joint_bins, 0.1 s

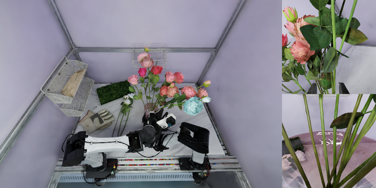R joints 66 108 38 73 67 -2, 294 -20 163, 100 -2 1, -2 -100 -2, 68. L joints -79 81 55 29 -47 36, 202 -77 335, 84 -53 3, -43 -71 -55, 29. Camera -119 58 888, 63 -1 -78, -1 -100 1

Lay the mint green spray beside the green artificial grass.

128 128 128 128 127 128 73 130 134 131 130 135 130 81
